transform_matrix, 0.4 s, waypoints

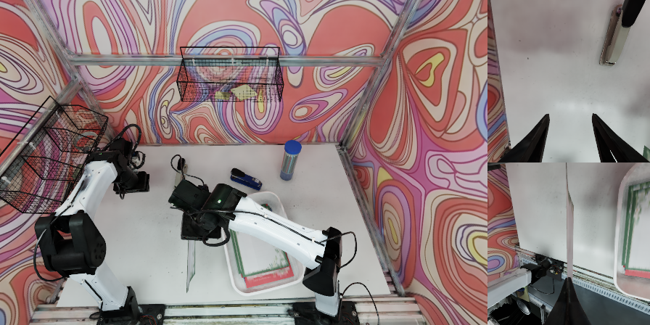R 174 94 233, 10 39 -91, 9 -92 -38, 1. L 386 338 143, 24 3 -97, 9 -100 -1, 61. Camera -99 -41 883, 64 -1 -77, -1 -100 0
right matrix: 0.991 0.086 0.102 0.174 0.040 -0.920 0.391 0.094 0.128 -0.383 -0.915 0.233; gripper: 0.001
left matrix: 0.966 0.086 0.245 0.386 0.081 -0.996 0.031 0.338 0.246 -0.010 -0.969 0.143; gripper: 0.061

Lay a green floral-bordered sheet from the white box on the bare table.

right matrix: 0.983 -0.003 0.184 0.202 -0.085 -0.895 0.438 0.226 0.164 -0.446 -0.880 0.184; gripper: 0.000
left gripper: 0.060
